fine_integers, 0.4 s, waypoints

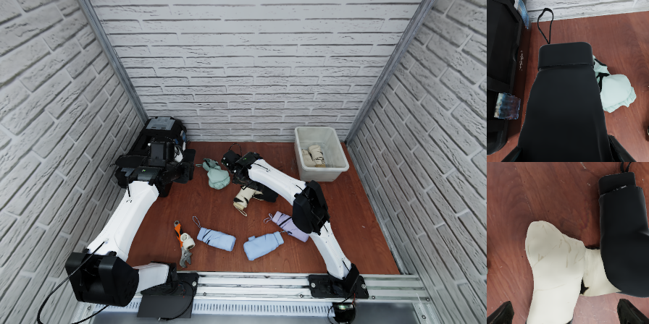R 389 9 110, 39 -16 -91, -34 -94 2, 87. L 368 274 242, 68 -6 -73, -10 -100 -1, 59. Camera -94 29 861, 62 1 -78, 1 -100 -1
38850,876,11021,29409,-5135,6357,8711,36836,27441,24192,28886,-1411,11467,5920

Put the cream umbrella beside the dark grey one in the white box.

34683,5764,9410,28975,-6920,6043,8808,46279,38485,29424,29293,1702,12334,1821
